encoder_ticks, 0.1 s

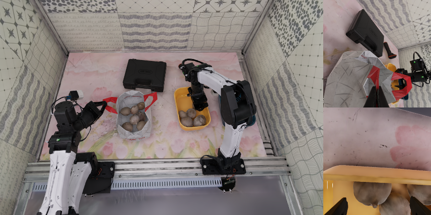R joints 21 109 81 -67 11 99, 317 -215 63, -3 -20 -98, -98 -20 7, 84. L joints 3 29 30 -28 30 -47, 229 229 217, 79 -48 -37, 4 -57 82, 4. Camera -188 4 925, 49 -3 -87, -3 -100 1
2290,3286,2965,1291,2169,3177,84,2082,2372,2395,1729,2393,1509,4

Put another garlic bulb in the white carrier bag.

2280,3313,2916,1383,2170,3156,85,2082,2372,2395,1729,2393,1509,0
